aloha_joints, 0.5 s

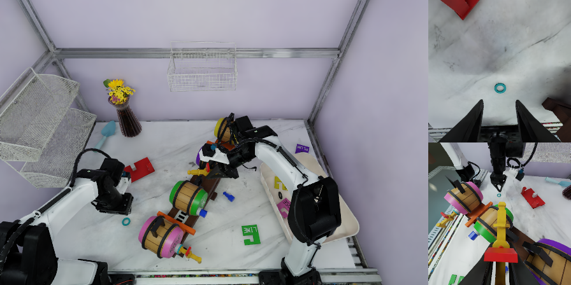R joints 22 100 89 -63 -52 -70, 294 -44 215, -14 79 -59, 99 16 -1, 19. L joints -7 80 51 -58 -1 -1, 231 275 72, 7 0 -100, -12 -99 -1, 51. Camera -126 -55 884, 64 -1 -77, -2 -100 0
[-0.124, 1.388, 0.893, -1.013, -0.020, -0.019, 0.54, 0.383, 1.749, 1.551, -1.092, -0.899, -1.221, 0.20]

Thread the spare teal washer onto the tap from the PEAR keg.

[-0.119, 1.402, 0.865, -1.034, -0.006, -0.016, 0.54, 0.383, 1.749, 1.551, -1.092, -0.899, -1.221, 0.00]
